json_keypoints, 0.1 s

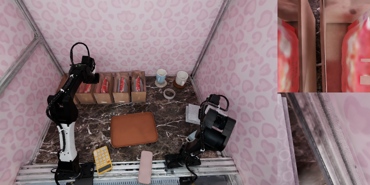R 237 -537 60, 19 -41 -89, -42 -86 30, 0. L 541 219 165, 45 -4 -89, -10 -100 -1, 20. Camera -137 -26 881, 61 -7 -79, -10 -100 1
{"right": {"points": [213.9, -488.0, 166.9, 240.9, -528.4, 56.8, 232.5, -545.5, 62.8]}, "left": {"points": [486.9, 223.6, 271.8, 539.1, 199.2, 164.7, 543.0, 238.7, 164.9]}}

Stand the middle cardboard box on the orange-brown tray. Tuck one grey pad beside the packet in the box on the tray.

{"right": {"points": [217.3, -483.6, 167.2, 245.5, -524.3, 57.4, 237.3, -541.5, 63.5]}, "left": {"points": [488.6, 222.2, 270.1, 542.0, 197.2, 163.7, 545.9, 237.3, 163.8]}}
